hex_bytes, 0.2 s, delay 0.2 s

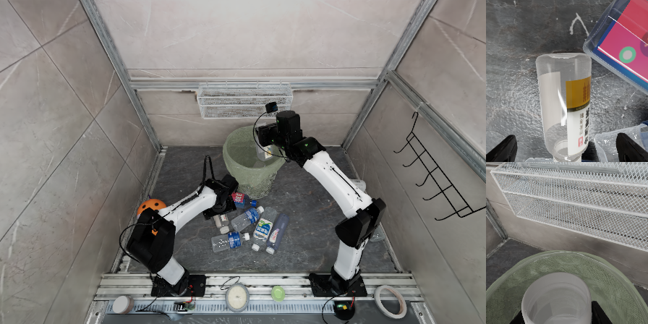R 73 518 598, -42 36 83, 90 7 43, 44. L -108 812 386, -8 98 18, 94 1 34, 83. Camera 902, 0 77 64, 100 0 0

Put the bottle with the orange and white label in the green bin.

69C8189F77886757EBE177C47CD8BE8277E2805188
